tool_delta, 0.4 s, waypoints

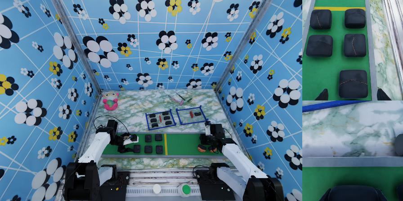R 367 841 344, 1 88 48, 100 0 -2, 52. L -121 787 274, 71 71 -1, 0 -1 -100, 63. Camera 893, -1 77 63, 100 1 0

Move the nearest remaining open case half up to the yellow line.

R522467468510501481486 L500500500500500500499
